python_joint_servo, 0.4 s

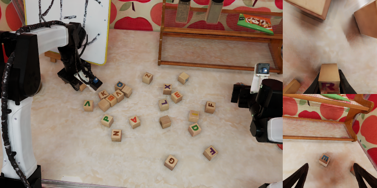R joints -2 90 23 42 9 -6, 390 -340 88, 90 -18 -39, -13 -98 16, 95. L joints -5 126 94 -59 -1 116, 410 270 15, -1 1 -100, -86 52 1, 29. Camera -119 4 712, 58 4 -81, 7 -100 1
right.servo_j([-0.033, 1.564, 0.405, 0.738, 0.150, -0.097])
right.gripper.move(0.095)
left.servo_j([-0.081, 2.191, 1.635, -1.022, -0.011, 2.031])
left.gripper.move(0.029)

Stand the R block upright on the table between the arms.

left.servo_j([-0.086, 2.136, 1.694, -1.137, -0.009, 1.972])
left.gripper.move(0.012)
